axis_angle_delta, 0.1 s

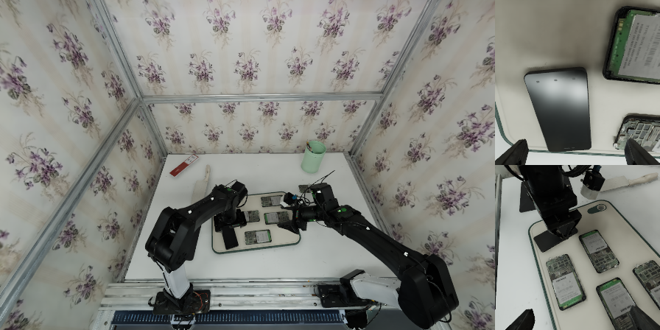R 248 -83 173, 23 80 -55, 95 -30 -4, 76. L 257 127 65, -4 -1 -100, 18 -98 0, 78. Camera -123 60 899, 67 -2 -75, -4 -100 -1

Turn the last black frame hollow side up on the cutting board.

right position: 0.6 0.0 0.1; rotation: -0.05 -0.62 -0.78 3.3; gripper: 7.6
left position: 0.4 1.0 1.2; rotation: -0.02 -0.59 0.81 4.3
